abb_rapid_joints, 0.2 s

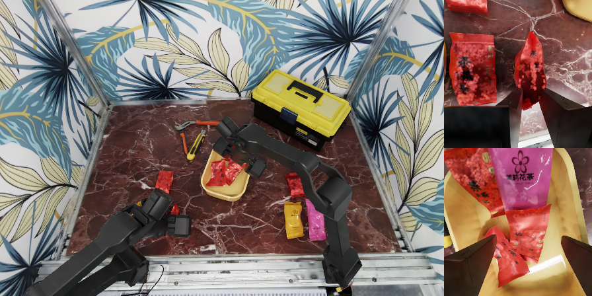R joints 42 119 96 -53 7 75, 352 -14 80, 26 8 -96, -53 -82 -21, 71. L joints -38 40 26 -52 -2 -34, 133 204 67, 33 -23 -91, -11 -97 21, 15. Camera -109 24 869, 55 2 -83, 0 -100 -2
T_ROB_R: MoveAbsJ [41.8,119.1,96.4,-53.1,6.6,74.7], vmax, fine, tool0;
T_ROB_R: g_MoveTo 70.5;
T_ROB_L: MoveAbsJ [-38.4,40.1,26.1,-52.2,-1.6,-33.9], vmax, fine, tool0;
T_ROB_L: g_MoveTo 14.6;

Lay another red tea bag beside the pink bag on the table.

T_ROB_R: MoveAbsJ [41.9,120.5,95.3,-50.3,6.8,75.6], vmax, fine, tool0;
T_ROB_R: g_MoveTo 70.3;
T_ROB_L: MoveAbsJ [-38.5,40.1,24.9,-50.9,-1.7,-33.8], vmax, fine, tool0;
T_ROB_L: g_MoveTo 0.0;
